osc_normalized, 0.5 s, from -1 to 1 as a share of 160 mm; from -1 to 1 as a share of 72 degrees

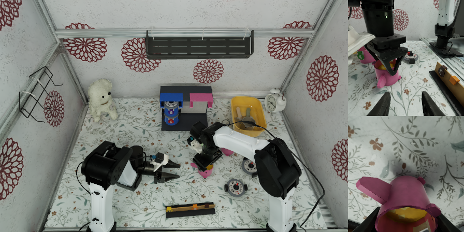R 297 -86 53, 0 -1 -100, 63 -78 1, 68. L 251 45 86, -10 -99 -7, -100 10 1, 41. Camera -124 62 897, 64 -1 -77, -2 -100 0

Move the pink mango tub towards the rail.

[0.004, 0.003, -0.008, 0.000, 0.000, 0.000, -1.00, -0.295, 0.172, -0.007, 0.220, 0.073, 0.026, 0.13]
